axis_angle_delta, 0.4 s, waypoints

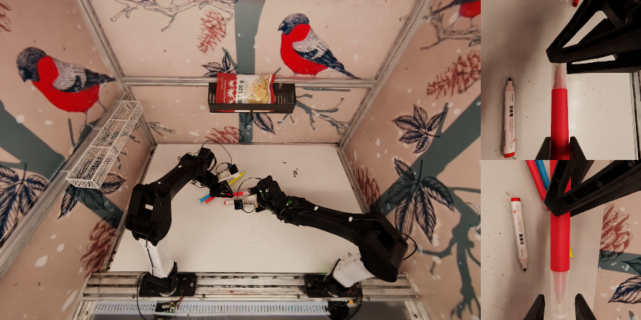R 321 -3 144, 64 46 -62, 64 12 76, 27. L 313 82 145, -15 -72 -68, -91 -17 38, 14. Camera -100 46 874, 64 0 -77, 0 -100 1

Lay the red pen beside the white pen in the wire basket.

right position: -1.1 -5.8 0.7; rotation: -0.34 -0.18 -0.92 0.7; gripper: 2.7
left position: -0.9 5.2 2.9; rotation: 0.30 -0.33 0.89 6.7; gripper: 0.0
